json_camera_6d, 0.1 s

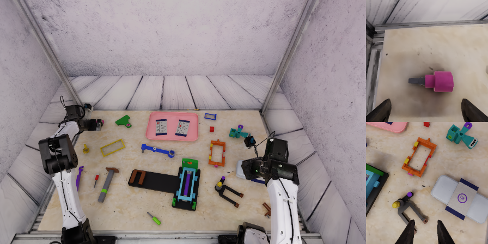R 260 177 774, -14 14 98, 97 -20 16, 26. L -527 12 1136, 4 -3 100, 100 3 -4, 86. Camera 892, 0 -66 -75
{"right": {"position": [0.260, 0.177, 0.774], "rotation": [-0.216, -0.971, 0.103, 0.967, -0.197, 0.164], "gripper": 0.026}, "left": {"position": [-0.527, 0.012, 1.136], "rotation": [0.034, -0.999, -0.028, 0.999, 0.035, -0.039], "gripper": 0.086}}

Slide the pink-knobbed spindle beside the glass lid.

{"right": {"position": [0.260, 0.177, 0.774], "rotation": [-0.216, -0.971, 0.103, 0.966, -0.197, 0.164], "gripper": 0.026}, "left": {"position": [-0.522, 0.002, 1.134], "rotation": [0.052, -0.997, -0.054, 0.997, 0.055, -0.055], "gripper": 0.086}}
